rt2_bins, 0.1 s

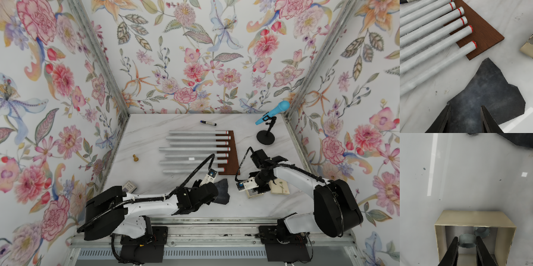R 199 -207 37, -2 14 -99, 97 23 1, 21. L 193 21 95, 65 -36 -67, -54 -83 -8, 36. Camera -133 63 887, 63 0 -77, -1 -100 0

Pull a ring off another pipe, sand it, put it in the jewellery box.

0 128 128 134 129 128 128 160 136 129 128 129 130 121 156
